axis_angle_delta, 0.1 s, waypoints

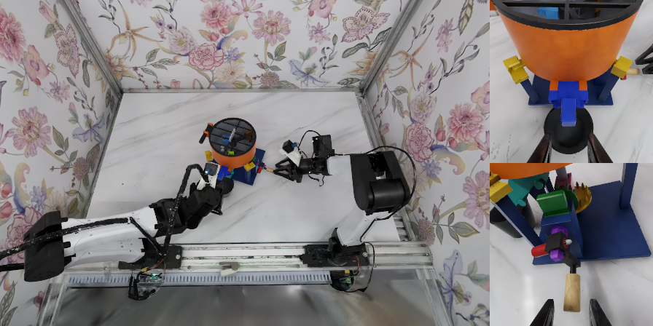R 303 -129 54, 18 86 -48, 92 -32 -23, 30. L 204 88 142, 81 -31 -51, -36 -93 0, 31. Camera -159 4 903, 50 -1 -87, -1 -100 0

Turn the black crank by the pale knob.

right position: 0.4 1.2 -1.4; rotation: -0.23 0.78 -0.58 2.2; gripper: 3.0
left position: 0.0 0.0 0.0; rotation: -0.08 -0.89 0.45 0.2; gripper: 3.0
